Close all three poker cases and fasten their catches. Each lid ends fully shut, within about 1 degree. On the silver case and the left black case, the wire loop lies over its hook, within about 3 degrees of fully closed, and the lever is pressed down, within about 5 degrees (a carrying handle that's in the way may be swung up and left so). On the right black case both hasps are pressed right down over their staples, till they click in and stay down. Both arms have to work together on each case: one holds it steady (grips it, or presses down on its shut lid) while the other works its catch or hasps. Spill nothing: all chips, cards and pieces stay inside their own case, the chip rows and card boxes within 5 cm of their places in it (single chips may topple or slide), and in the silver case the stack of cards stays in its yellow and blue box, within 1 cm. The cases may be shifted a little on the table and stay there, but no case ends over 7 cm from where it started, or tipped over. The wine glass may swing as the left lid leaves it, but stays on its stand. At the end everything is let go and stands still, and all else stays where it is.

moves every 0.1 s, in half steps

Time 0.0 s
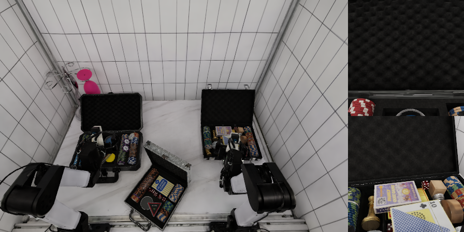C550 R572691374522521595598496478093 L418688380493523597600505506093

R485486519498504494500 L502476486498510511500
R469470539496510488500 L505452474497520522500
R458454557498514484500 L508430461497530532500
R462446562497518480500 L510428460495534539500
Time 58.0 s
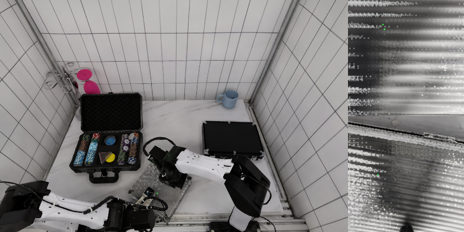C550 R502703324498600502592503460000 L474716299524590536584500445020

R528556481489498483500 L500498500475504519500
R528556481489498483500 L500498500476504518500
R528556481489498483500 L500498500476504518500
R528556481489498483500 L500498500476504518500
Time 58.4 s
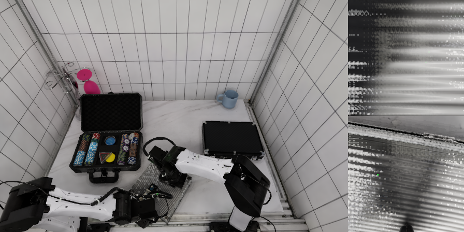C550 R502703324498600502592503460000 L473716299515596523584500446020

R528556481489498483500 L502496499475504517500
R528556481489498483500 L501498502484504512500
R528554481489498483500 L504500505492504506500
R528556481489498483500 L506502508
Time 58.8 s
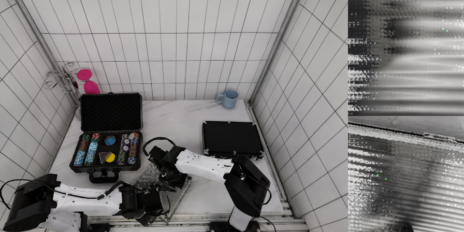C550 R502703324498600502592503460000 L473715298508599513584500446020

R528556481489498483500 L507502510
R528556481489498483500 L508502511
R528554481489498483500 L508502511
R528556481489498483500 L508502511
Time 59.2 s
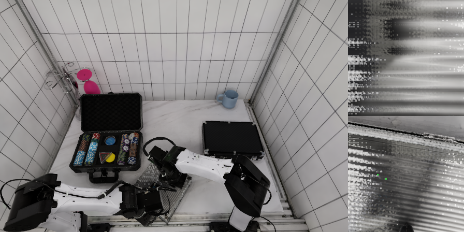C550 R502703324498600502592503460000 L473715298508599512584500445020

R528556481489498483500 L507502510
R528556481489498483500 L508502511509502496500
R528556481489498483500 L507502512514502492500
R528556481489498483500 L507502512519502488500
R528556481489498483500 L507504512522502486500
R528556481489498483500 L507502512522500489500
R528556481489498483500 L506500511518500491500
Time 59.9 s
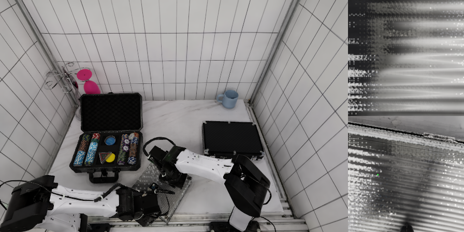C550 R502703324498600502592503460000 L473716299512598518583500445020

R528556481489498483500 L504500509514500495500
R528556481489498483500 L503500508509500496500
R528556481489498483500 L503500508509500496500
R528556481489498483500 L503500508509500496500
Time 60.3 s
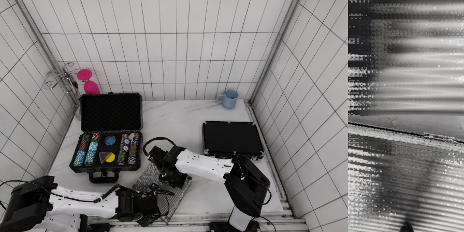C550 R502703324498600502592503460000 L473716299513597520583500445020

R528556481489498483500 L502500506508500497500
R528556481489498483500 L502500506
R528556481489498483500 L502498506
R528556481489498483500 L501498504
R528556481489498483500 L501498504
R528556481489498483500 L501498504
R528556481489498483500 L501498504
R528556481489498483500 L501496504503500498500
R528556481489498483500 L501494504
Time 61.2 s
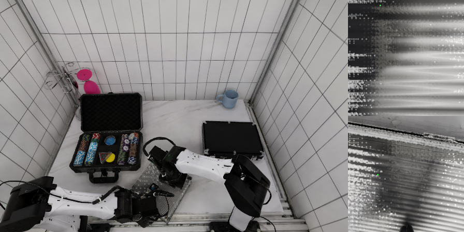C550 R502703324498600502592503460000 L473716299514596522583500445020

R528556481489498483500 L501492504508500497500
R528556481489498483500 L501490504508500497500
R528556481489498483500 L501490504508500497500
R528556481489498483500 L501488504508500497500
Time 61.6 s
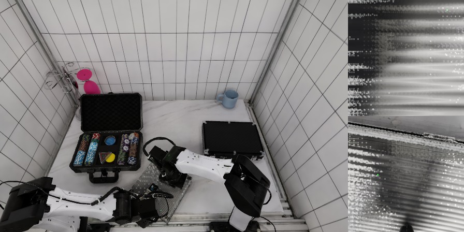C550 R502703324498600502592503460000 L474716299516596524583500445020

R528556481489498483500 L501486504508500497500
R528556481489498483500 L501484504506500495500
R528556481489498483500 L501482504505498496500
R528556481489498483500 L502480506
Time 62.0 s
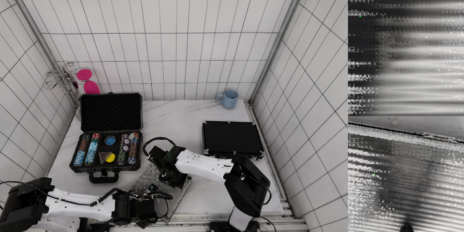C550 R502703324498600502592503460000 L474716299517595526583500445020

R528556481489498483500 L502480506
R528556481489498483500 L502480506
R528556481489498483500 L502480506
R528556481489498483500 L502480506
R528556481489498483500 L505480506
R530556480489498483500 L505480506
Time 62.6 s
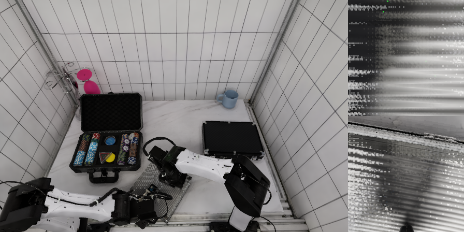C550 R502703324497600502592503460000 L473716299516595526583501444020

R530556480489498483500 L508482507505500496500
R531556479488498481500 L513486508505500496500
R531556479488498481500 L516488508504498495500
R534556479488498481500 L516488508505498494500
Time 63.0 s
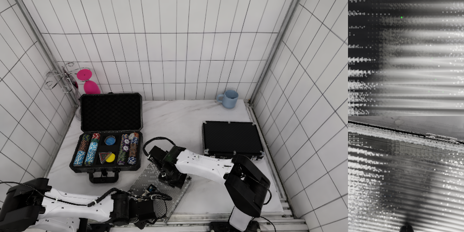C550 R502703325497600502591504460000 L472715299515596525583502444020

R534556479488498481500 L516490508505498494500
R534556479488498481500 L516490508505500494500
R534556479488498481500 L514494509504498492500
R534556479488498481500 L503508498
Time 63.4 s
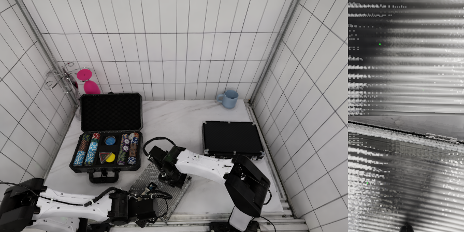C550 R502703325497600503591504460000 L473712300517594529583502444017

R533556477488498481500 L504518495
R533556477488498481500 L504518495
R533556477488498481500 L504518495
R533556477488498481500 L504518495
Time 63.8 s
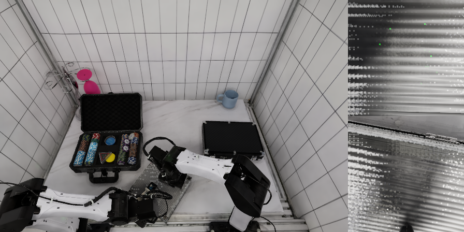C550 R502703325497600503591504460000 L473712300517594529583502444017

R533556477488498481500 L502516496
R533556477488498481500 L502516496
R533556477488498481500 L502516496
R533556477488498481500 L502516496
R533556477488498481500 L504516495
R533556477488498481500 L504516495
